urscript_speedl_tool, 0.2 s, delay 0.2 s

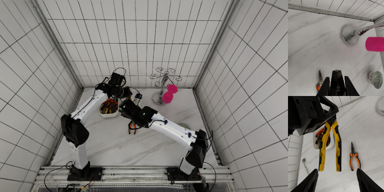R -82 632 413, -28 69 66, 90 43 -7, 69. L -102 653 568, 45 76 48, 89 -44 -14, 23. Camera 899, 0 76 65, 100 0 0

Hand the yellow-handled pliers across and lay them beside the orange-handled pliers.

speedl(in_tool([-0.002, 0.001, 0.003, 0.00, -0.02, 0.00]), a=5) # right
rq_move(66) # right
speedl(in_tool([0.000, -0.002, 0.001, -0.01, -0.01, 0.02]), a=5) # left
rq_move(255) # left
